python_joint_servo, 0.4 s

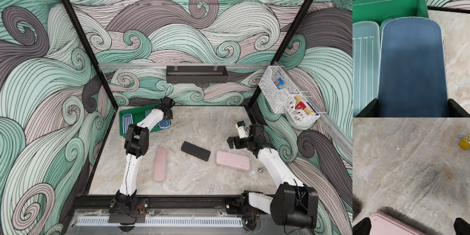R joints -7 70 45 -26 -11 -12, 330 -306 147, 65 13 -75, 18 -98 -1, 94. L joints -21 134 115 -40 -19 -23, 559 152 102, 58 12 -80, 15 -99 -4, 74. Camera -128 50 895, 65 1 -76, 1 -100 -1
right.servo_j([-0.121, 1.214, 0.792, -0.450, -0.198, -0.213])
right.gripper.move(0.094)
left.servo_j([-0.367, 2.334, 2.008, -0.690, -0.327, -0.406])
left.gripper.move(0.074)

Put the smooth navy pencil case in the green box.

left.servo_j([-0.261, 2.220, 1.895, -0.584, -0.267, -0.321])
left.gripper.move(0.033)
